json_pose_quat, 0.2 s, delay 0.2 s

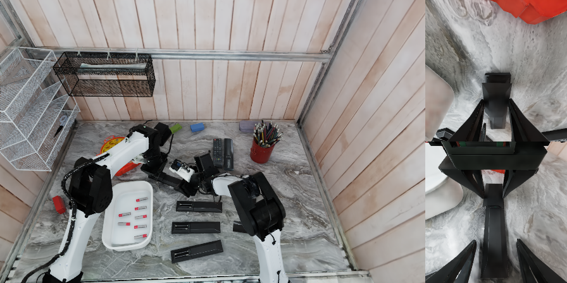R 403 18 26, 28 72 -63, 93 -36 1, 66. L 433 112 34, 1 0 -100, 93 -36 1, 40. Camera -86 -97 879, 64 -1 -77, 2 -100 3
{"right": {"position": [0.403, 0.018, 0.026], "rotation": [0.239, -0.744, -0.513, -0.356], "gripper": 0.066}, "left": {"position": [0.433, 0.112, 0.034], "rotation": [0.003, 0.824, 0.567, 0.002], "gripper": 0.040}}

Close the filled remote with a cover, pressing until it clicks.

{"right": {"position": [0.403, 0.019, 0.019], "rotation": [0.238, -0.747, -0.513, -0.349]}, "left": {"position": [0.436, 0.113, 0.024], "rotation": [-0.003, 0.824, 0.567, -0.001], "gripper": 0.034}}
